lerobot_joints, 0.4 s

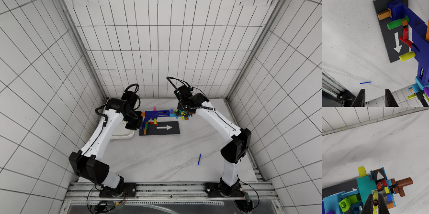R joints 35 110 115 -65 27 44, 422 -100 264, 63 -12 -77, -25 -97 -5, 6. L joints -17 87 95 -82 13 -94, 282 175 256, 17 -30 -94, 94 -24 25, 21. Camera -120 61 893, 65 0 -76, 0 -100 0
{"right_j1.pos": 34.6, "right_j2.pos": 110.2, "right_j3.pos": 114.6, "right_j4.pos": -64.5, "right_j5.pos": 27.4, "right_j6.pos": 43.5, "right_grip.pos": 6, "left_j1.pos": -17.1, "left_j2.pos": 87.4, "left_j3.pos": 95.2, "left_j4.pos": -82.0, "left_j5.pos": 13.1, "left_j6.pos": -94.4, "left_grip.pos": 23}

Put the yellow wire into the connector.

{"right_j1.pos": 34.3, "right_j2.pos": 109.6, "right_j3.pos": 113.2, "right_j4.pos": -63.4, "right_j5.pos": 27.1, "right_j6.pos": 43.0, "right_grip.pos": 0, "left_j1.pos": -17.1, "left_j2.pos": 87.4, "left_j3.pos": 95.2, "left_j4.pos": -82.0, "left_j5.pos": 13.1, "left_j6.pos": -94.4, "left_grip.pos": 22}
